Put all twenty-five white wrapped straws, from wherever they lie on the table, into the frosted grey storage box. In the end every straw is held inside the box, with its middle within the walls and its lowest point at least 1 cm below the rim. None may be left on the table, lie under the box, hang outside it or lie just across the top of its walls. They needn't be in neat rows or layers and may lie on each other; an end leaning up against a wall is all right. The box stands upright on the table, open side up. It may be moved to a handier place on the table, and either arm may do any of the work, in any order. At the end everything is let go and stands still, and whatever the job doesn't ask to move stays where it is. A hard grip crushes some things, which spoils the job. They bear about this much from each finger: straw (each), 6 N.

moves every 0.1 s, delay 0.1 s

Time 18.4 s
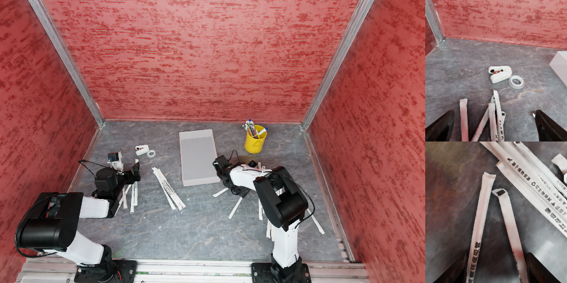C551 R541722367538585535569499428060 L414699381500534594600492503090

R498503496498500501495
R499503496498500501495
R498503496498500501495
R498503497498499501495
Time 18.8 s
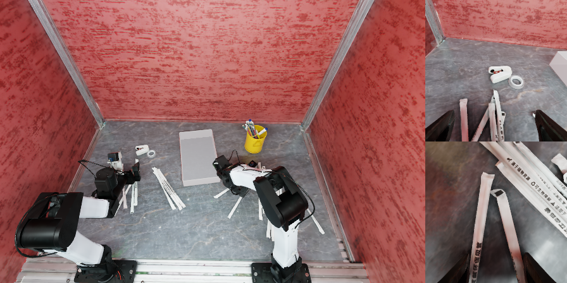C551 R541722367538585535569499428054 L414699381500534594600492503090

R498503497498499501495
R499503497498499501495
R499503497498499501495
R498503497498499501495
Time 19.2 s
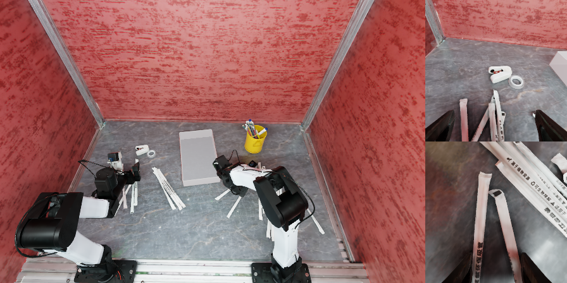C551 R541722367538586535569499428048 L414699381500534594600492503090

R498503497498499501495
R498503497498500501495
R499503497499500501495
R499503497499500501495
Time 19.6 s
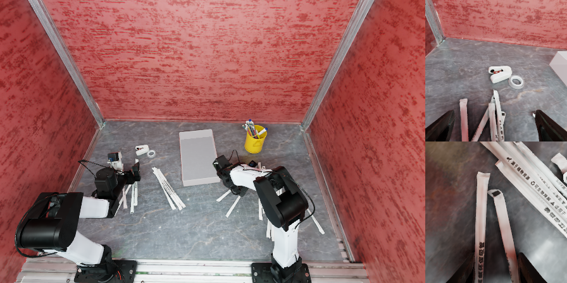C551 R541722367538586535569499428042 L414699381500534594600492503090

R499503497499499501495
R498503497499499501495
R498503497499499501495
R498503498499500501495
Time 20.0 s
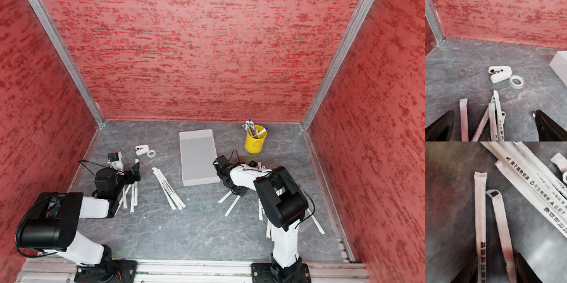C551 R541722367538586535569498428037 L414699381500534594600492503090

R498503498499500501495
R498503498499499501495
R498503498499499501495
R498503498499499501495
